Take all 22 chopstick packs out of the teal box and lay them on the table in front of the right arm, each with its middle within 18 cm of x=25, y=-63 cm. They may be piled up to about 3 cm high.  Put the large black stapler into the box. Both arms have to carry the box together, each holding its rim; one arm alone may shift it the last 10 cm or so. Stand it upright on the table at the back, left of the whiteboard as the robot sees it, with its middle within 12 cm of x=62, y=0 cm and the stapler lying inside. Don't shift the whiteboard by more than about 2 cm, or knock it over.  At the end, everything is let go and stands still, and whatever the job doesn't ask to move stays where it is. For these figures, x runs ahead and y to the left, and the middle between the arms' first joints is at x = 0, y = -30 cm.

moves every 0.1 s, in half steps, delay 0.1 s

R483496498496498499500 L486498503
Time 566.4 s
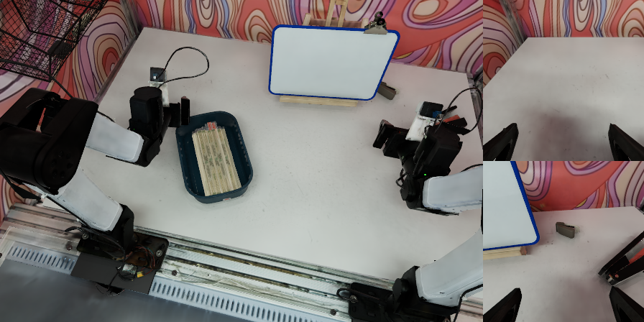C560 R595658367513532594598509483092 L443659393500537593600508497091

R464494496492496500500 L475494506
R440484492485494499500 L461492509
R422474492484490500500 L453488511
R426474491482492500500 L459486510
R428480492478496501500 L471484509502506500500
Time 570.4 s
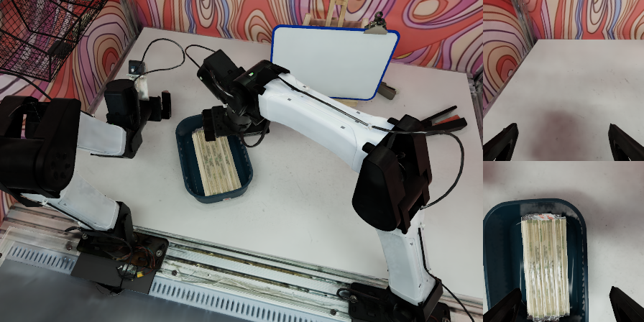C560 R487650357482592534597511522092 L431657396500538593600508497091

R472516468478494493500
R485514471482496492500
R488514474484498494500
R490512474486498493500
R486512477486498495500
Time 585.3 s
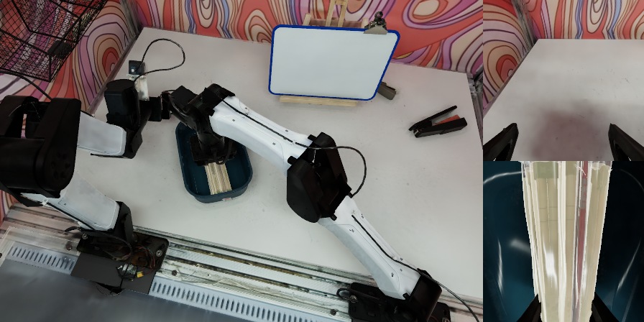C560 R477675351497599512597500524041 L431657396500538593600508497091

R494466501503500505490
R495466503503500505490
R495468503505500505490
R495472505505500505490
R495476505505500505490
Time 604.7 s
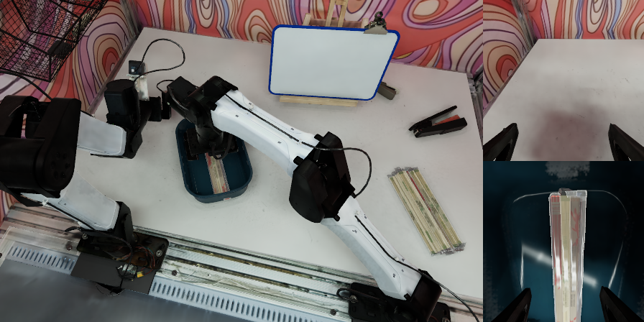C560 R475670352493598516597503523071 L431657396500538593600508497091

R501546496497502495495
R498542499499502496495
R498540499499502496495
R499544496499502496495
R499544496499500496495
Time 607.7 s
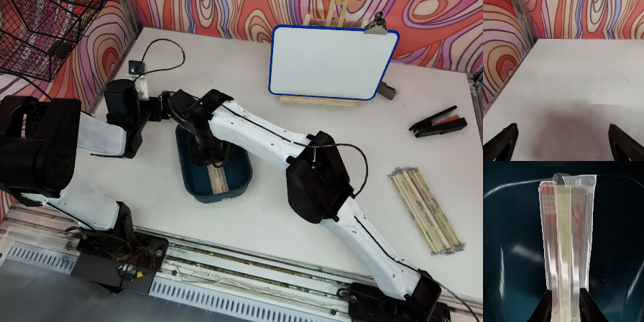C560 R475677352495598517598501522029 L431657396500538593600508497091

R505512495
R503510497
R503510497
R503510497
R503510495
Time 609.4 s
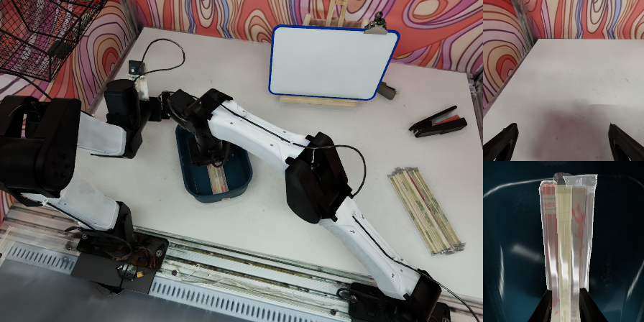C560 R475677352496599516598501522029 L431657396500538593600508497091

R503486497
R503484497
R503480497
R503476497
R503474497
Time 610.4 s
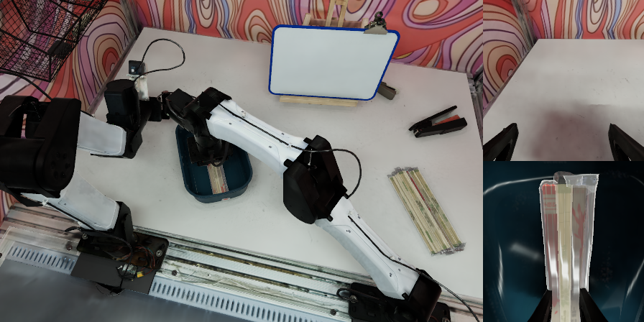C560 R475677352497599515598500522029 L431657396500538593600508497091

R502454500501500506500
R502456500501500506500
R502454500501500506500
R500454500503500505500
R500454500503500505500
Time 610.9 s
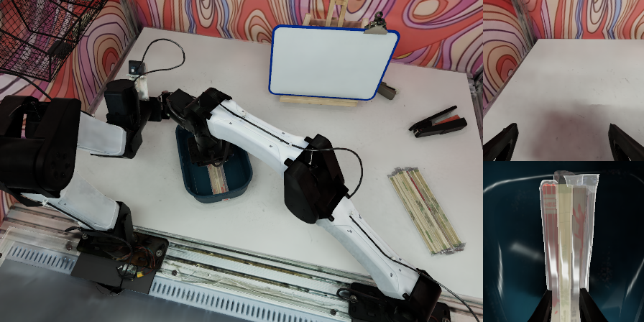C560 R475677351497599515598500522029 L431657396500538593600508497091

R500456500503498505500
R500456500503500505500
R497458503506500507500
R494464508508500508500
R492476510508500506500
R490492511505500505500
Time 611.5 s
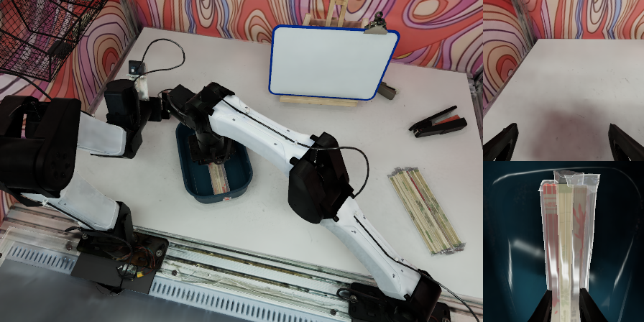C560 R476672349496599513598501522029 L431657396500538593600508497091

R490506511
R492508510
R494508508
R497510505
R500512502
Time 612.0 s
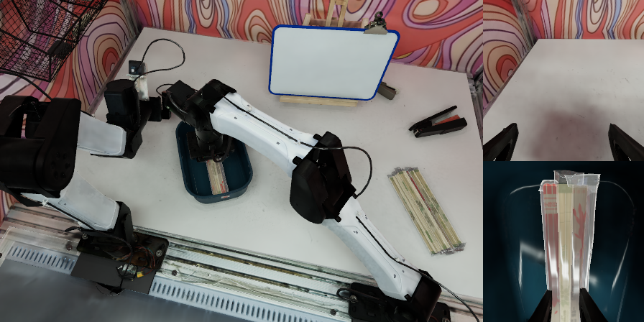C560 R475670350493599515597503522029 L431657396500538593600508497091

R502514501
R502514500
R502514500
R504512499
R504508499
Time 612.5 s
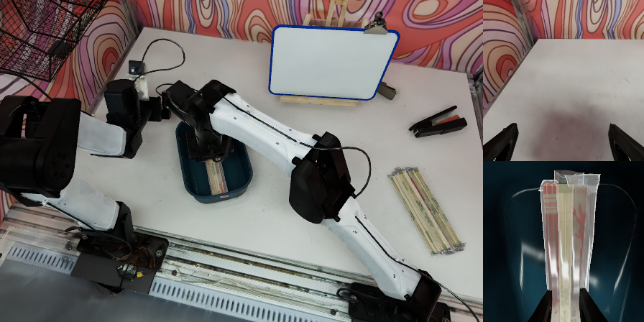C560 R475671351493599515597504522029 L431657396500538593600508497091

R504504499
hold
R504502499
R503502497
hold
R504502499
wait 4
R501484498499500502500
R500466498500500508500
R504426499502500518500
R508386498504500526500
R528374497506500525500
R545378498509498522500
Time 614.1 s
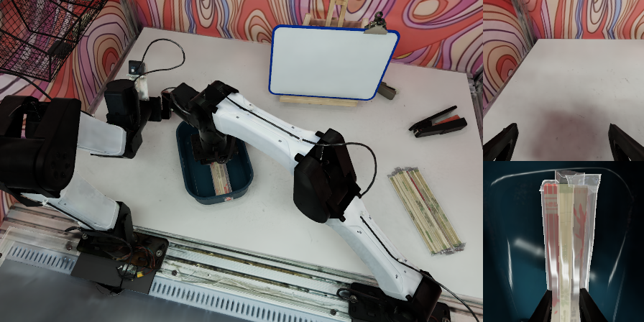C560 R478669349494599512598504521029 L431657396500538593600508497091

R566412490507496513500
R542444494506496509500
R542464496506496507500
R548468495505496505500
R569466490506496501500
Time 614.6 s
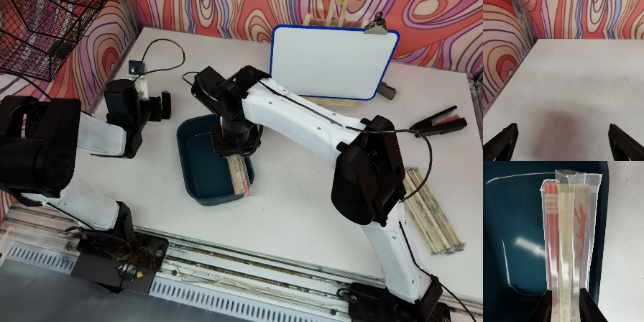C560 R491660346493599512598505521029 L431657396500538593600508497091

R553452500509496504500
R554460502511496504500
R560474500511496504500
R574488493508496500500
R553482500509498502500
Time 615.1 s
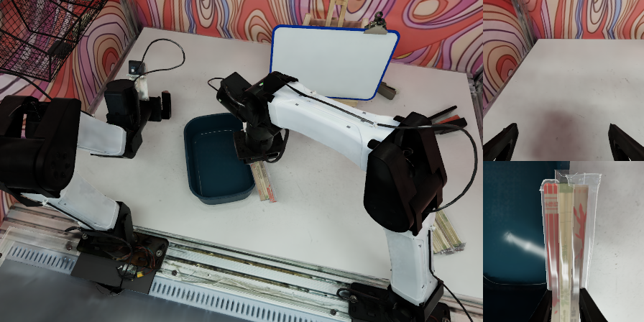C560 R505661342497599511598501521028 L431657396500538593600508497091

R544494504510498506500
R540512503510496508500
R549528499510496508500
R535512508513496509500
R532506513515496513500
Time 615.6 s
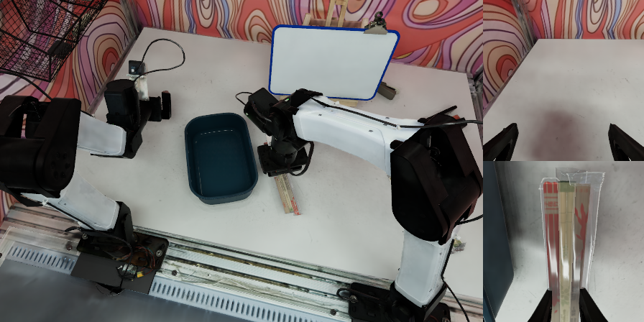C560 R519668338501600508598497521029 L431657396500538593600508497091

R534504514515496513500
R549512509513496513500
R533502511513496511500
R537488510513496511500
R541474509513494513500
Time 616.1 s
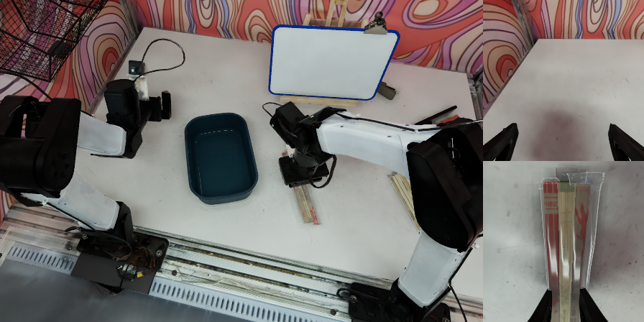C560 R530676335501600509598497520029 L431657396500538593600508497091

R562470502513494511500
R548470503511496512500
R547476499509494510500
R549478499509492510500
R566480492508492508500
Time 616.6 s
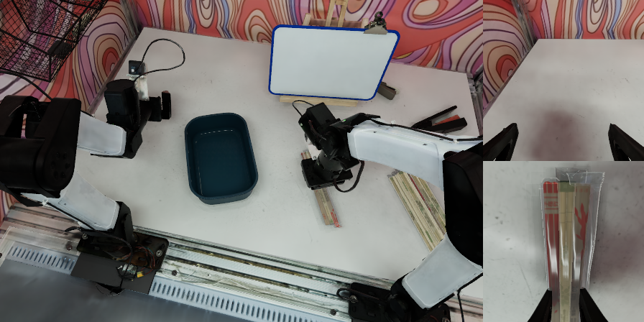C560 R543675333500599511598498520029 L431657396500538593600508497091

R550478496508494508500
R547478499508492508500
R547480497508490508500
R554484493508492508500
R548482495508492508500
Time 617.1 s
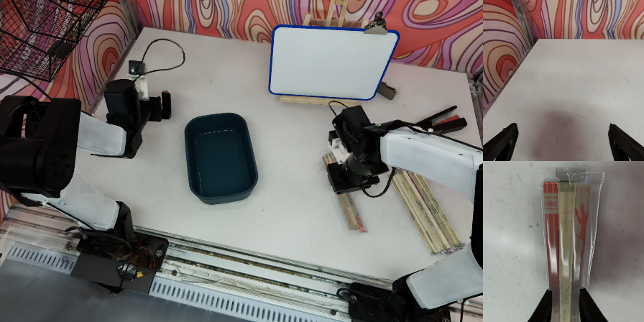C560 R557674330500599511598498519029 L431657396500538593600508497091

R533488500508490508500
R521492503508490508500
R515496503508492508500
R509494504508492508500
R504490509511494510500
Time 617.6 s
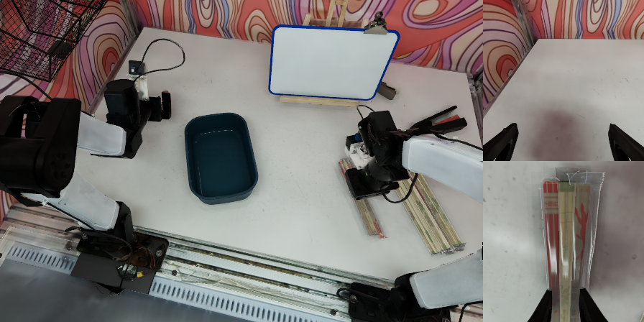C560 R566676328499599510598498520029 L431657396500538593600508497091

R499492513511494510500
R493498512510496508500
R489500513510496508500
R489500513510496508500
R489496513508496508500
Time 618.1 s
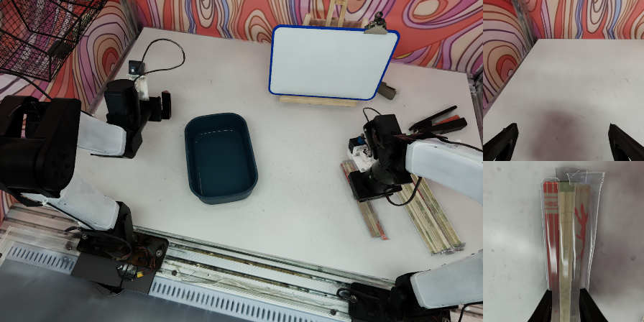C560 R568677327499599511598499521029 L431657396500538593600508497091

R489492513508496508500
R488490511506496507514
R490490511506498507510
R490490511506498507514
R490490509506498507508
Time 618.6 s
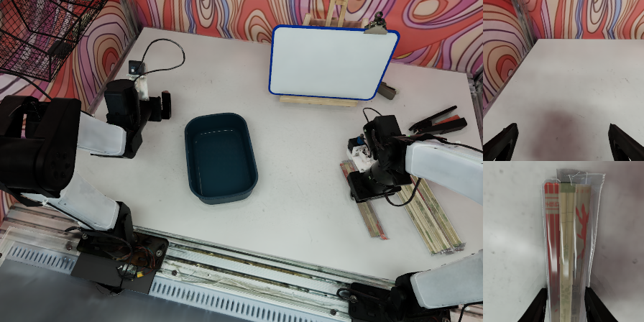C560 R568678328498599512598499522042 L431657396500538593600508497091

R494490508505498505505
R496490507
R499492504
R501494504
R500496502
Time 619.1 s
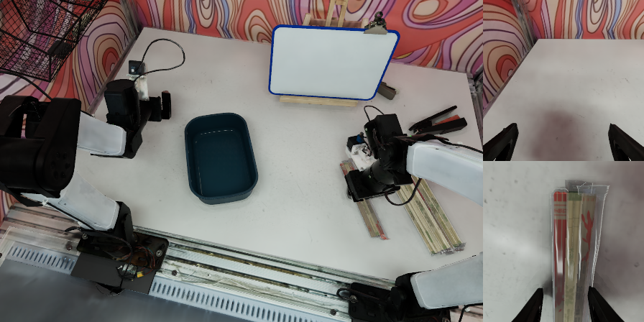C560 R567677329495599514597502523048 L431657396500538593600508497091

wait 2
R500482502
R500466502
R500432502
R500408500
R515396505498510499500
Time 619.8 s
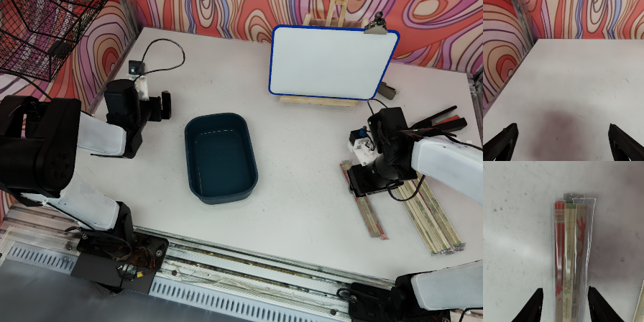C560 R566670330495598517597501523048 L431657396500538593600508497091

R530398505494520499500
R554436512491534498507
R566470519489544498507
R551500508487534499500
R552514518489538498500
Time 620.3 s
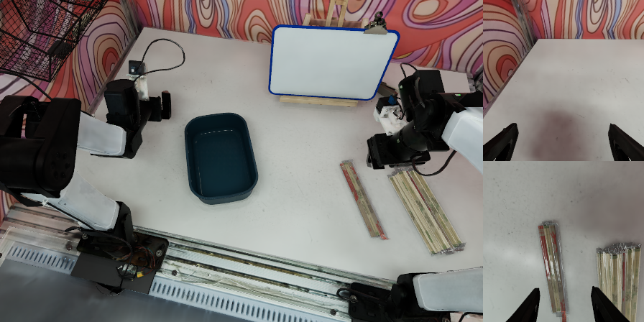C560 R574652337497597522600502508054 L431657396500538593600508497091

R556512530493542498500
R549508532495536497500
R557506540499540496508
R560508543499542496508
R552508539499536496505
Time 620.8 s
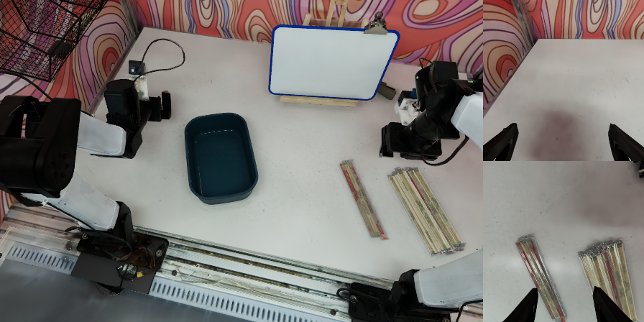C560 R583653342500598520599503486060 L431657396500538593600508497091

R558508544501540496505
R563508547501544496500
R552508539501538496500
R560510543501542496500
R562510545499544496500
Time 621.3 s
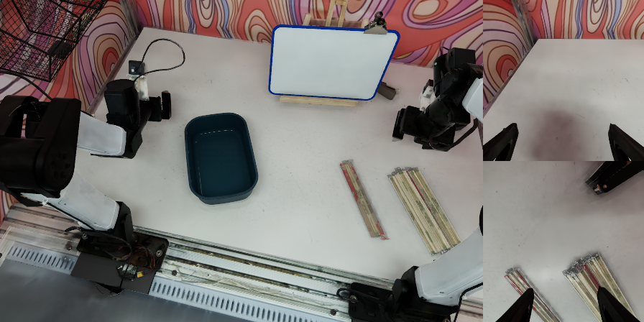C560 R593653350506597522593503464066 L431657396500538593600508497091

R554510538499538496500
R560512537499542496508
R562514537497546497508
R553512535497538497505
R560514535497542497505
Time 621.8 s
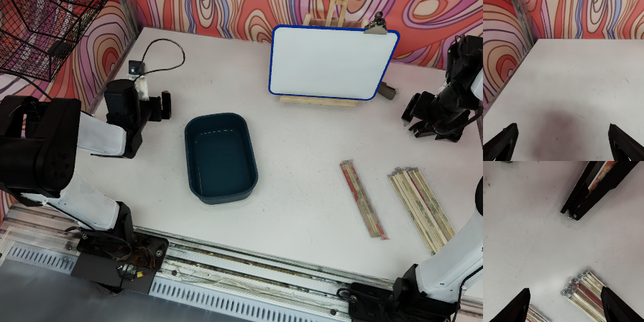C560 R604652360511597523582504444074 L431657396500538593600508497091

R563516532495546497500
R554516528495538497500
R561518531495542497500
R562520528495546497500
R552518527495540497500
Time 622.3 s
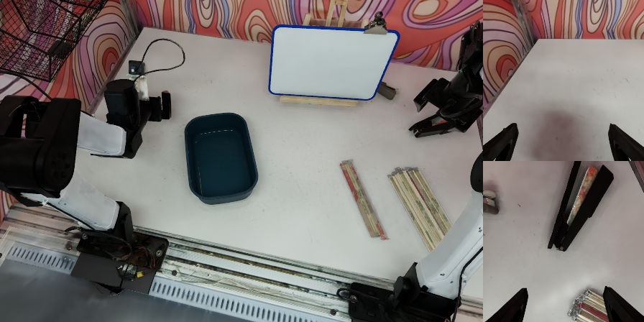C560 R614652368516596522568506427079 L431657396500538593600508497091

R557522525495544497508
R559522525494546499508
R553522522493540498505
R549534515491538498500
R540544505489534498500
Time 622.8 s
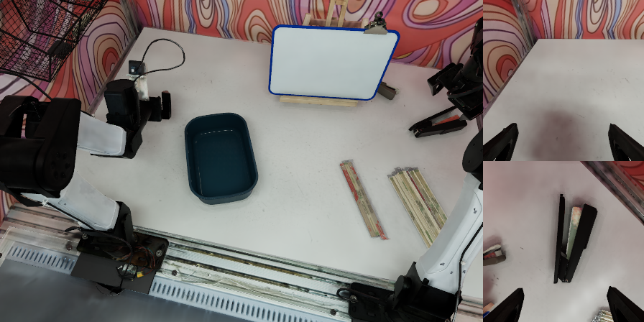C560 R624651377522595522549509413087 L431657396500538593600508497091

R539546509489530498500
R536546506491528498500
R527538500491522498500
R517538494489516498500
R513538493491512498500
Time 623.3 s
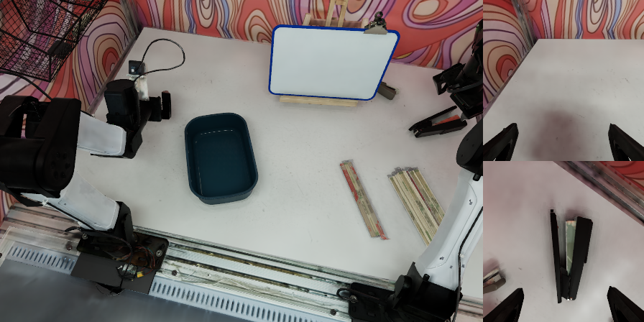C560 R630655380523596518537509407087 L431657396500538593600508497091

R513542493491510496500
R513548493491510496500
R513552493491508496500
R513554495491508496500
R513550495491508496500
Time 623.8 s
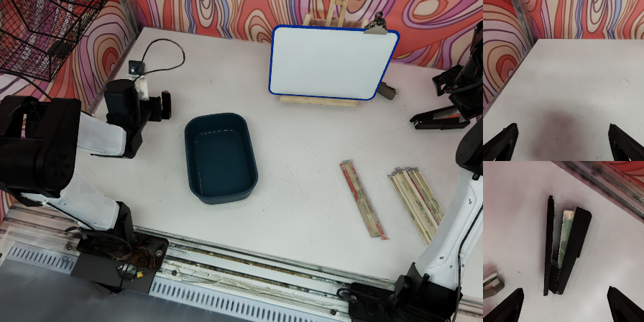C560 R630657380523596517534509406087 L431657396500538593600508497091

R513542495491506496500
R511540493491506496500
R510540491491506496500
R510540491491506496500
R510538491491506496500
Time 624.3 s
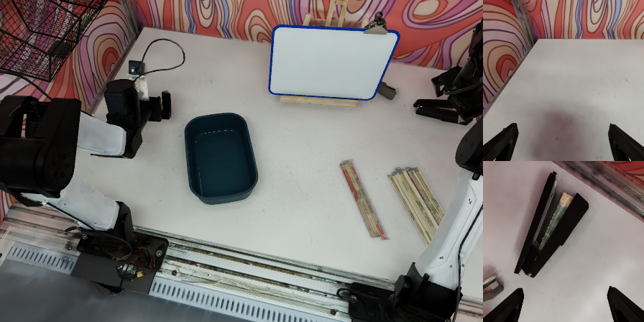C560 R630658380524595517534509406087 L431657396500538593600508497091

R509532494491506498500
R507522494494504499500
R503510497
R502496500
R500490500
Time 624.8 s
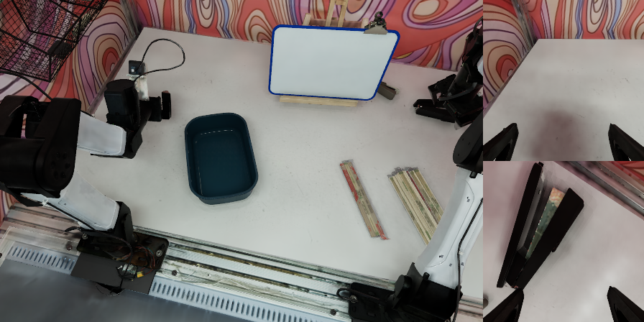C560 R631664379525596512532504405087 L431657396500538593600508497091

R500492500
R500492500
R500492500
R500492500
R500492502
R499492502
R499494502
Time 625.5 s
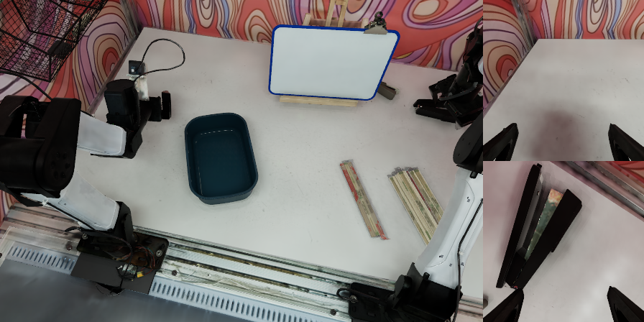C560 R632663379525596512531504405087 L431657396500538593600508497091

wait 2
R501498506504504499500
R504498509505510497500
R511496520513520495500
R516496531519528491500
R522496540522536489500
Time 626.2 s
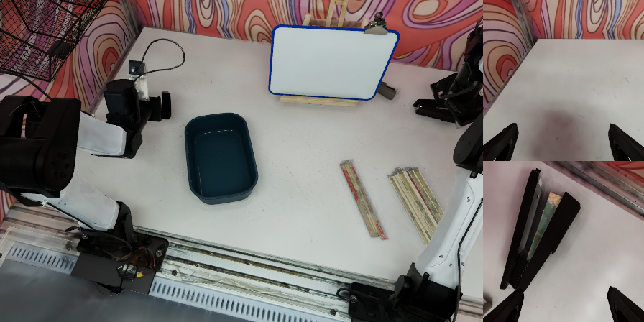C560 R632663380527595513526506404087 L431657396500538593600508497091

R524498548526542488500
R526506547526546488500
R525516545524546488500
R521520546522546489500
R520520549524546488500
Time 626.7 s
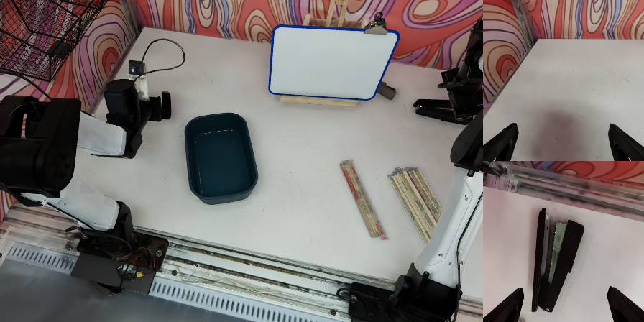C560 R638660386537591519502520402087 L431657396500538593600508497091

R512536542516538490500
R507548531509530494500
R503554522503522495500
R498554509498514499500
R492548502494508499500
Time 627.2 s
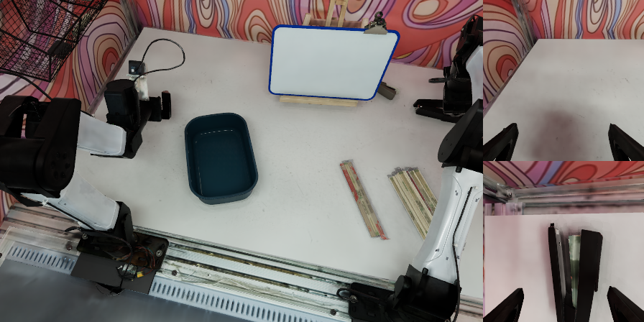C560 R641666393545588518482529406087 L431657396500538593600508497091

R491540504494504499500
R491538504493502498500
R490534502493500498500
R490536500
R490538500
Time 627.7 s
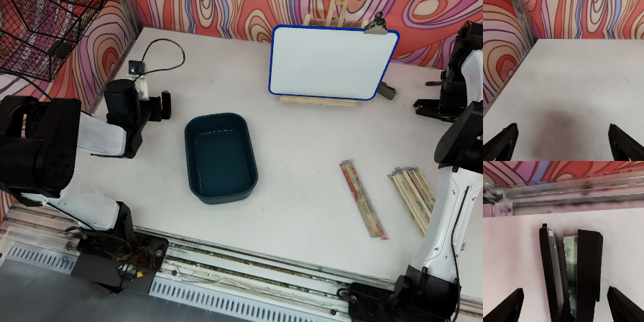C560 R642669393545588517481528406087 L431657396500538593600508497091

R488544501
R488536503
R491524506
R492516508
R492514508
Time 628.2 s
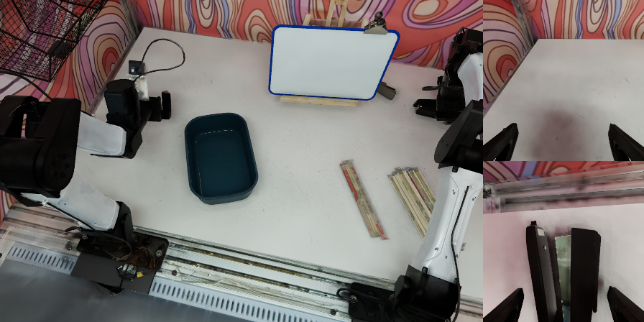C560 R641673392544588515480526405087 L431657396500538593600508497091

R491514506
R491514504
R490516502
R492514502
R498508500
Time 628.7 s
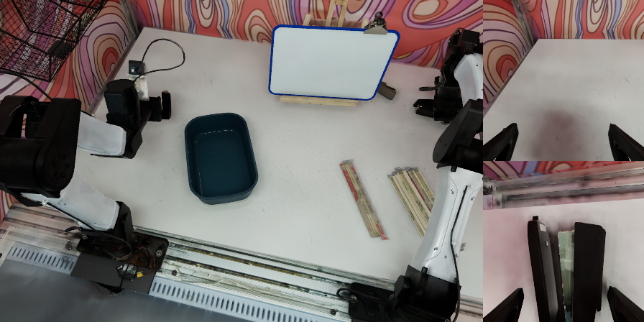C560 R640674393545588515481526405087 L431657396500538593600508497091

hold
R504502499
R502502500
R502504500
hold
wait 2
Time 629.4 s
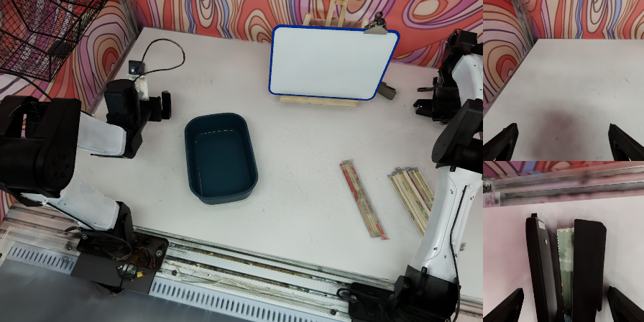C560 R640675393546588515481526405087 L431657396500538593600508497091

R502502500500500502482
R501504498500500502482
R500504498500500502479
R498504500502500501488
R498504499500500502460
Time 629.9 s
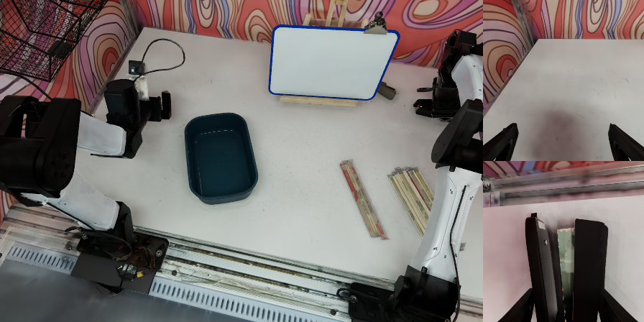C560 R640675393546588515481526405061 L431657396500538593600508497091

R498502499500500502460
R497502497500500502460
R497502497500500502460
R497502497500500502460
R495486495
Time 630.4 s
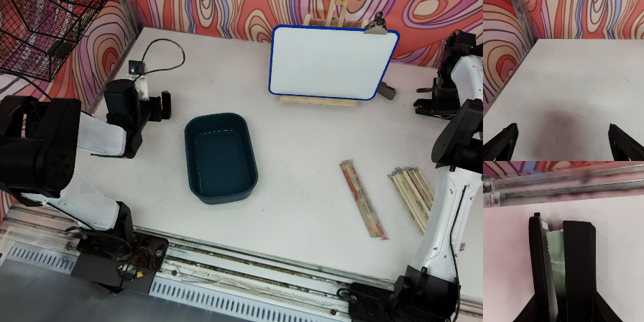C560 R640676393546587515481527405046 L431657396500538593600508497091

R494470493
R490438486
R486406477502500501490
R478376468
R474350461506500499490
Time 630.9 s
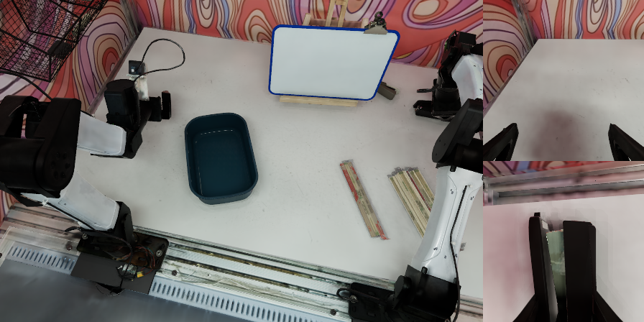C560 R639675391545589512481523405046 L431657396500538593600508497091

R482360478511500495490
R484374485511498495490
R482402486507498496490
R483428488
R486432495507498496490
